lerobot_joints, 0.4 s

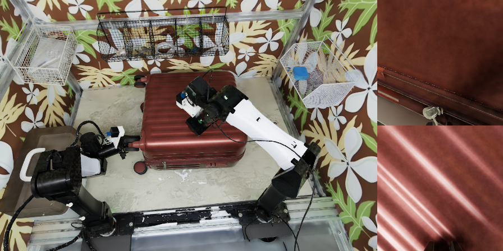R joints 41 94 102 -74 0 0, 278 -55 259, 28 28 -92, 66 -75 -2, 11. L joints 8 99 23 60 73 14, 317 185 129, 40 -91 -9, -92 -40 3, 7. Camera -112 -14 888, 53 -3 -85, -7 -100 -2
{"right_j1.pos": 41.1, "right_j2.pos": 94.3, "right_j3.pos": 102.4, "right_j4.pos": -74.1, "right_j5.pos": -0.1, "right_j6.pos": -0.3, "right_grip.pos": 13, "left_j1.pos": 7.7, "left_j2.pos": 99.1, "left_j3.pos": 23.4, "left_j4.pos": 59.9, "left_j5.pos": 72.9, "left_j6.pos": 13.8, "left_grip.pos": 8}

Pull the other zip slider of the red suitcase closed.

{"right_j1.pos": 40.4, "right_j2.pos": 95.8, "right_j3.pos": 100.4, "right_j4.pos": -77.7, "right_j5.pos": 0.8, "right_j6.pos": -0.5, "right_grip.pos": 12, "left_j1.pos": 10.4, "left_j2.pos": 97.9, "left_j3.pos": 12.0, "left_j4.pos": 71.2, "left_j5.pos": 78.8, "left_j6.pos": 11.1, "left_grip.pos": 3}
